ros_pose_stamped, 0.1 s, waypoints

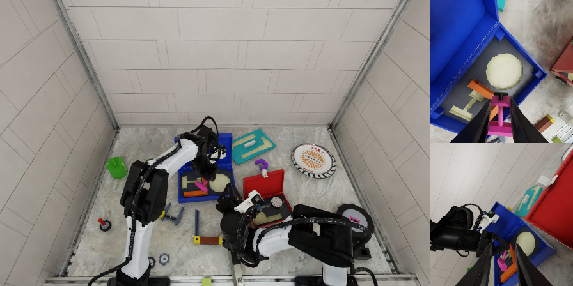R 286 -4 153, 100 -6 -4, -6 -58 -81, 36. L 386 75 82, 6 -28 -96, -70 -70 16, 30. Camera -122 66 886, 65 -1 -76, -1 -100 1
right_pose: {position: {x: 0.2859, y: -0.0037, z: 0.1530}, orientation: {x: -0.631, y: 0.347, z: -0.627, w: 0.297}}
right_gripper: {position: 0.0361}
left_pose: {position: {x: 0.3861, y: 0.0747, z: 0.0819}, orientation: {x: 0.918, y: -0.370, z: 0.080, w: 0.118}}
left_gripper: {position: 0.0296}

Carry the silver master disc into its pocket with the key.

right_pose: {position: {x: 0.2853, y: -0.0033, z: 0.1616}, orientation: {x: -0.616, y: 0.369, z: -0.627, w: 0.302}}
right_gripper: {position: 0.0362}
left_pose: {position: {x: 0.3907, y: 0.0625, z: 0.1183}, orientation: {x: 0.951, y: -0.254, z: 0.101, w: 0.142}}
left_gripper: {position: 0.0231}
